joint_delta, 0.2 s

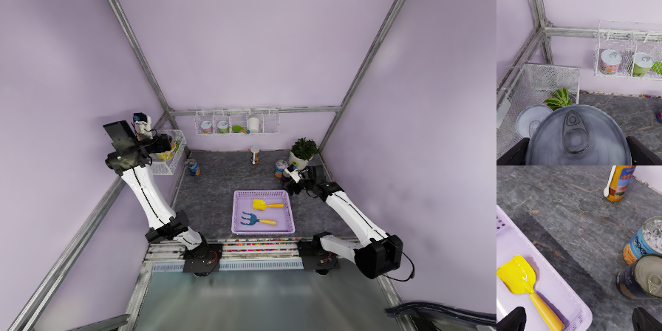R joints 14 65 54 -34 -23 -22, 300 -165 204, 54 53 -65, 70 -71 0, 88. L joints 31 93 134 -70 25 11, 362 438 480, 90 5 -43, 6 -100 3, 74. Camera -121 59 877, 63 -1 -77, -2 -100 -1

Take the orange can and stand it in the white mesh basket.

R501499499500500500501 L580551550524480486485
